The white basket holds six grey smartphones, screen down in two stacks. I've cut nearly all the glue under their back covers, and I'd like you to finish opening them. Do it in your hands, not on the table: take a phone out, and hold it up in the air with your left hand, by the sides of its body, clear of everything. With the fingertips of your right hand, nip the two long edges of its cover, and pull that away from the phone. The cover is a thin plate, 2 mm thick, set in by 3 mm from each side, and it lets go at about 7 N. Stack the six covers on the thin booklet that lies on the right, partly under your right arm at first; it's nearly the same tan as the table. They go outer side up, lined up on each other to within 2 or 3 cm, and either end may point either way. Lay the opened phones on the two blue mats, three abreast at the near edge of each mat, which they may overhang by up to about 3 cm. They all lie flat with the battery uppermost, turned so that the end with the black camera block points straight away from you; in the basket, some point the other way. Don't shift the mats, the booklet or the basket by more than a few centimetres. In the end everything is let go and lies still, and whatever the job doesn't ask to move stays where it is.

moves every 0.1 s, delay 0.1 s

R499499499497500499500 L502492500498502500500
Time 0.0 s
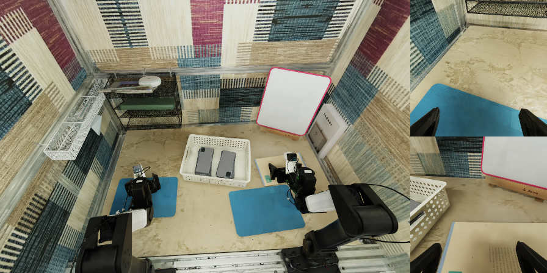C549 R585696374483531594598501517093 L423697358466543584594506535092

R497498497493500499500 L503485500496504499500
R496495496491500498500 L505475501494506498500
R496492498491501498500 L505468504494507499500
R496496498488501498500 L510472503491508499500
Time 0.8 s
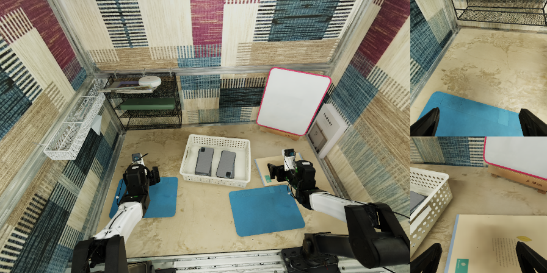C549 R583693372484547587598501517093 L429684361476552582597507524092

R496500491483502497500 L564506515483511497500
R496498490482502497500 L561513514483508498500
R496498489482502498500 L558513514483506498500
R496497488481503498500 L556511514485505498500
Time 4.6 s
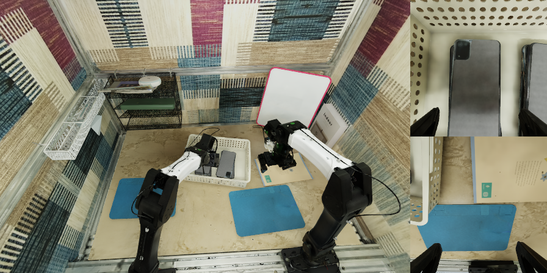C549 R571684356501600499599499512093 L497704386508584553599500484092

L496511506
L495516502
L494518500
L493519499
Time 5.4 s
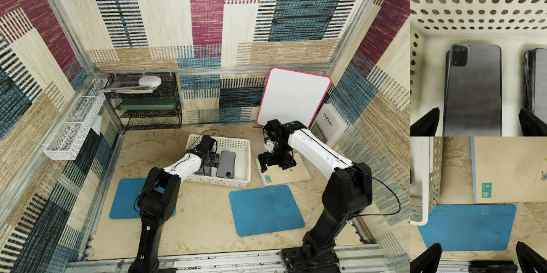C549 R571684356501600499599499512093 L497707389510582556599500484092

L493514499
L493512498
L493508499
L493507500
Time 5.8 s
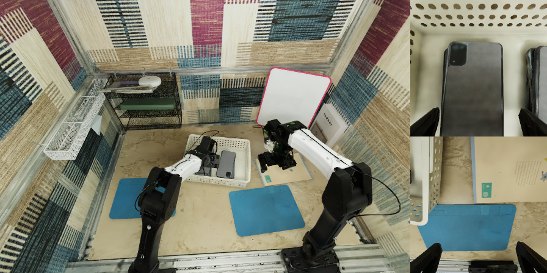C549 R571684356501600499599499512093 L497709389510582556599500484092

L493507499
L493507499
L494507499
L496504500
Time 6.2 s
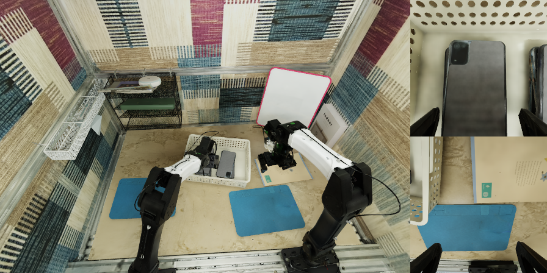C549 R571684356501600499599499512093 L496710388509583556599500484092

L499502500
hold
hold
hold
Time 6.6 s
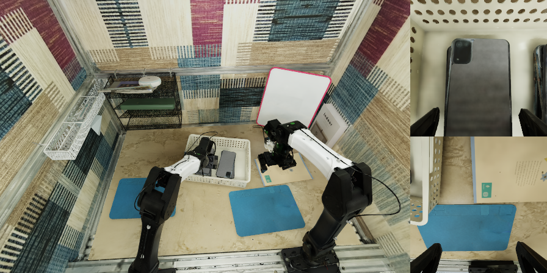C549 R571684356501600499599499512093 L496711389509582556599501483092

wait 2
L500502500
L500504500
L500504500
L500504499
L500502500
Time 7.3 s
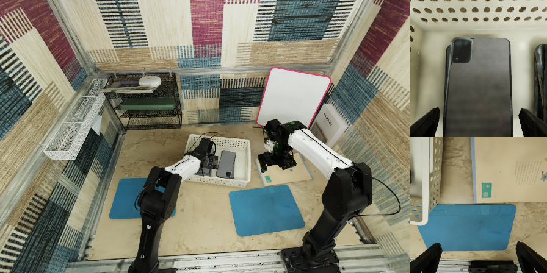C549 R571684356501600499599499512093 L496712388509583556599501483092

hold
hold
hold
L500500500500500500467
L500500500500500500467
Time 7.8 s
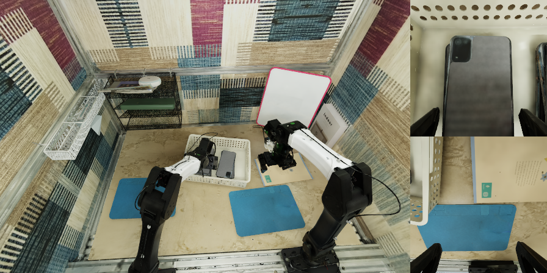C549 R571684356501600499599499512093 L496712388509583556599501483085

L500499500500500500483
L501500500500500500484
L500500500500500500484
hold
L501490500
L500481500
L500464501
L500448502
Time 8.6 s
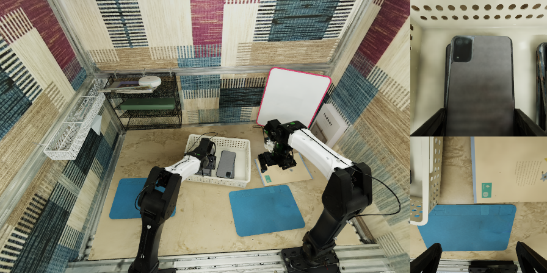C549 R571684356501600499599499512093 L495712388508583555599501483076

L501428502
L502410503505500499490
L506415485510502500490
L509424465514504501490
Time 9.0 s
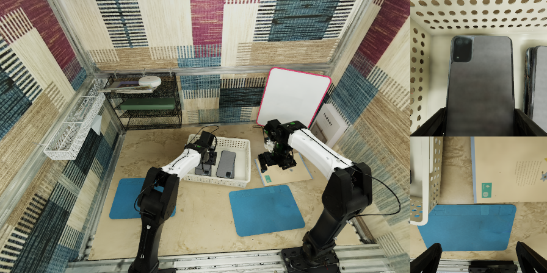C549 R571684356501600499599499512093 L496701388508586551598501483076

R481491495499506505500 L511445446517506503490
R462482490498513510500 L517462441519508504490
R446474486498519514500 L518472446523508504490
R442471482496523516500 L517472453527507503490
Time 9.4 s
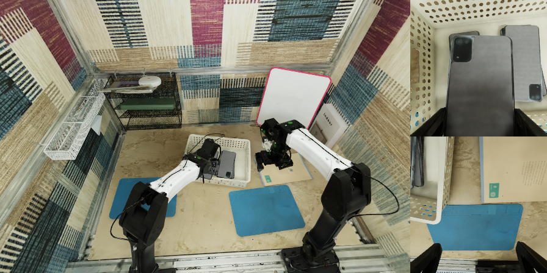C549 R565681356496600501600504508093 L499693367509583556596507473076

R443471479494526516500 L515469461531507502490
R444470479493527516500 L515465468534507501490
R443471479493527516500 L515465472535507500490
R443472480493527517500 L515466474535506499490
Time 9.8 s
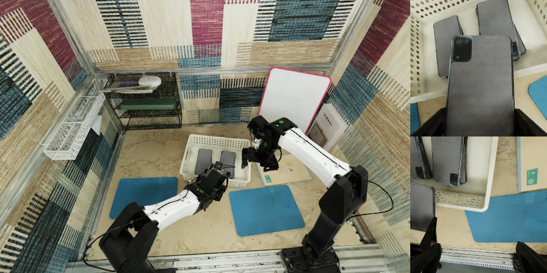C549 R545672351480598501597520489093 L503697347512574567590520461076

R446484481494524514500 L513465482531504498490
R448494483495521512500 L511464489528502496490
R453507487497515508500 L509461497524499494490
R458519490498511506500 L507463499522498493490
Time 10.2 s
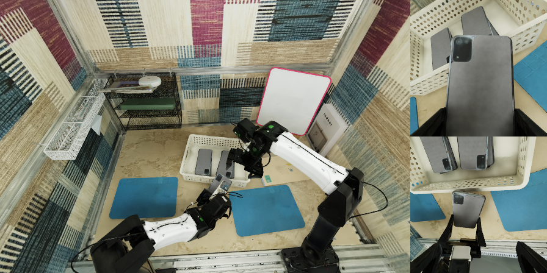C549 R528668344469595501591530470093 L506698335518561577583533455076

R470526495499508503500 L504464503517497493490
R478528501499506502500 L503466505514497493490
R485525507501505501500 L502467508511496493490
R489522509501504502500 L501469508510496493490
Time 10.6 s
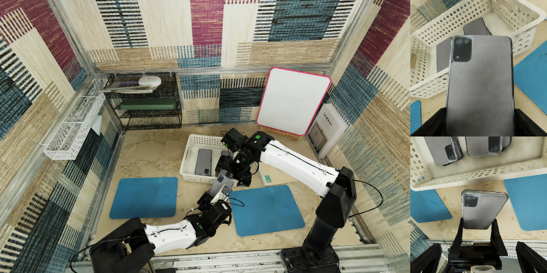C549 R518675341467594500588531465093 L507697334519554582582537457076

R493516507501503501500 L501472507509496493490
R496510505 L501472506509496493490
R498505504 L501476505508497494490
R499504502 L501484503505498496490
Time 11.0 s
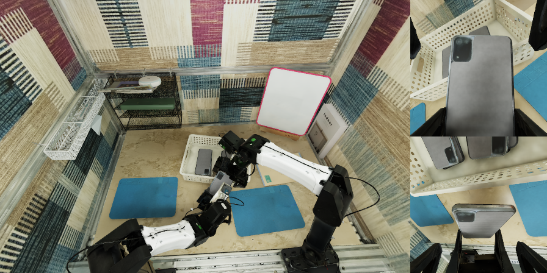C549 R516679342466594501587532463093 L507692335519549585585536461076

R500505501 L501494502
R501504501
R501503500
L501502500
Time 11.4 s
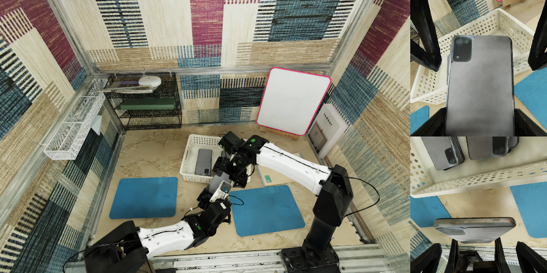C549 R516679343465594502587533462093 L508689336519545587586535464076

L501502500
L501502500
L501502499
L501502500
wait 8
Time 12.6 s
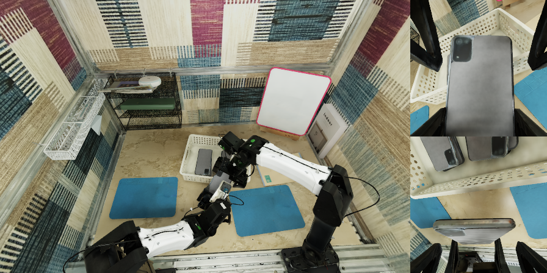C549 R516680343466594502587533462092 L508689336519545587586535463076

hold
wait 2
R498502500
R497505500500501502500
R495507500
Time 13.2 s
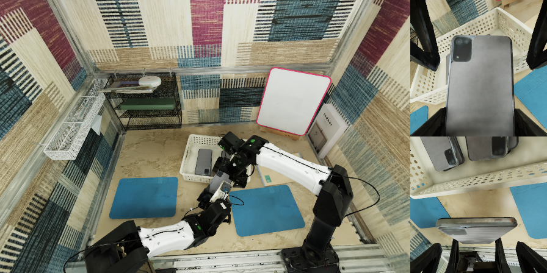C549 R516680343466594502587532462092 L508689336519545587586535463076

R495506500
R494499502501501503500
R494498502501501503500
R496498502
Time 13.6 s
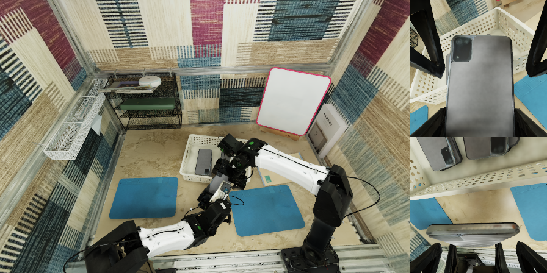C549 R515682342466594502586533461092 L508689336519545587586535463076

R497498501
R498498501
R498498501
R498498501
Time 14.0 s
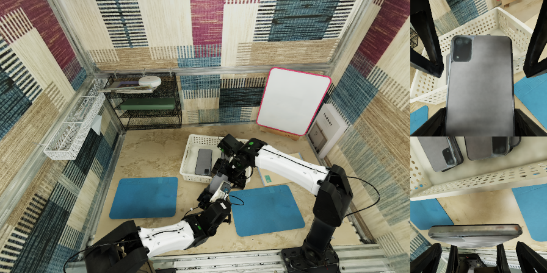C549 R515682343465594503586533461092 L508689336519545587586535463076

R499498500
R499498500
hold
hold
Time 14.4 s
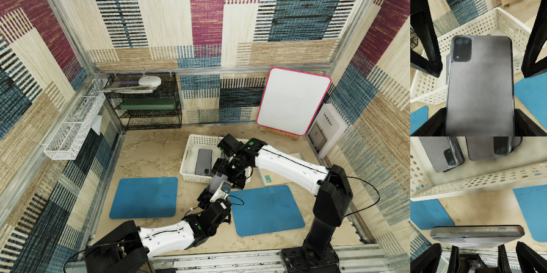C549 R515682343464593503586534461092 L508689336519545587586535463076

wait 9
R501498500500499500480
R501498501500499501480
R501498501500499501489
R501498501
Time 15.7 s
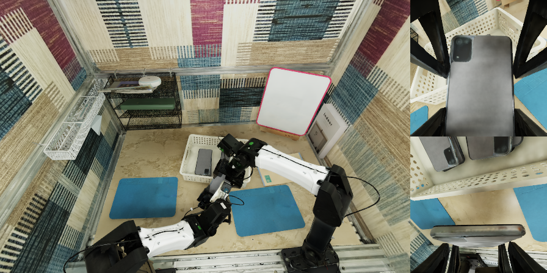C549 R514682343464593503586534461073 L508689336519545587586535463076

R501499501
R501500502
R501501502
R500502503
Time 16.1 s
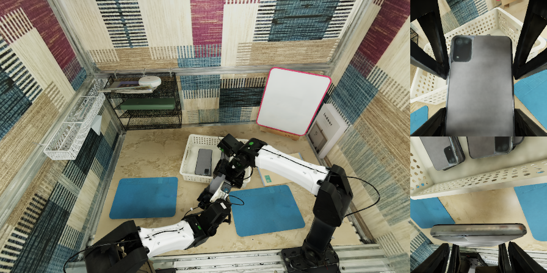C549 R514682342464593502586534461073 L508689336519545587586535463076

R500502503
R500502502
R500502502
R501502502
R501503502
R501503502
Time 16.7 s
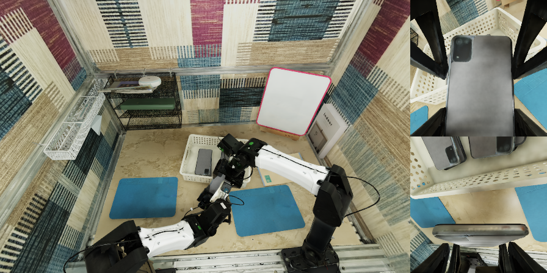C549 R514682343463593502586535462073 L508689336519545587586535463076

R501502501
hold
hold
hold
R500501500500500499487
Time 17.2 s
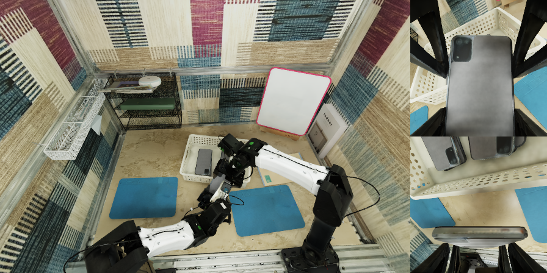C549 R514682343463593503586535462073 L508689336519545587586535463076

R500501500500500499487
R500501500500500500491
R500501500500500500492
R500501500500500500492
R500498499499501498490 L500502500
R501495497498502497490 L500504501
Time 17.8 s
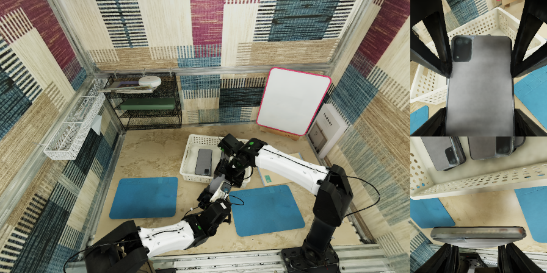C549 R514682343463593502586535462068 L508689336519545587586535463076

R501493496496504494490 L499505502
R502491496495505492490 L499507502
R501491495493506491490 L498509502
R501490494493507491490 L497511501
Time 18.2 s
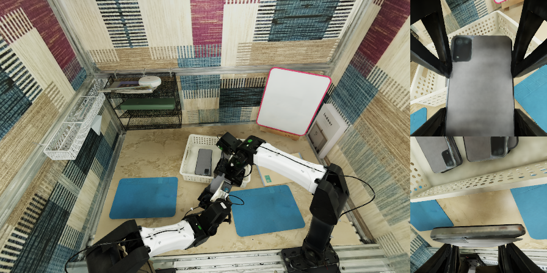C549 R515681343469595501587529460068 L509689337520544588587534463076

R501490493494506492490 L495512501
R501490493494505493490 L495513500
R503493494495504494490 L495511499
R503496496495504494490 L495511498
